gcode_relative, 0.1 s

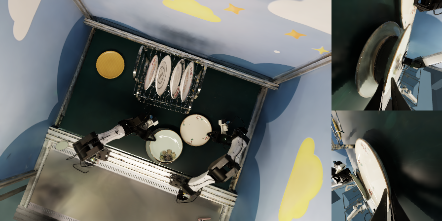R 338 -341 22, -2 72 -69, 0 -69 -72, 8. L 195 -23 60, -23 -81 -54, -8 -54 84, 15. Camera 292 -72 1457, 7 3 -100, 34 -94 0

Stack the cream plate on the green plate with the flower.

T1 G91 G1 X0.4 Y0.2 Z0.1 A0.1 B-0.1 C-0.2 S0.0
T2 G91 G1 X1.7 Y8.8 Z6.9 A-0.3 B0.2 C-0.1 S14.9
